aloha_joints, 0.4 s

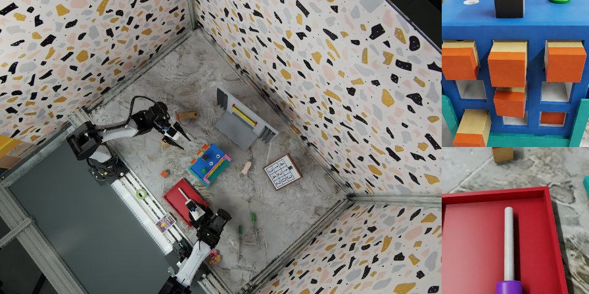R joints 15 69 30 -32 -51 -63, 167 -124 86, 0 80 -60, 100 -2 -3, 35. L joints -9 90 42 16 66 30, 319 103 172, 21 -96 -21, -98 -21 -2, 43. Camera 289 -169 1508, 10 12 -99, 76 -65 0
[-0.153, 1.578, 0.735, 0.277, 1.154, 0.532, 0.46, 0.270, 1.210, 0.517, -0.552, -0.883, -1.093, 0.37]

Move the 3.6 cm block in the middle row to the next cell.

[-0.226, 1.683, 0.937, -0.052, 1.099, 0.715, 0.47, 0.143, 1.377, 0.868, -1.054, -0.355, -1.163, 0.39]
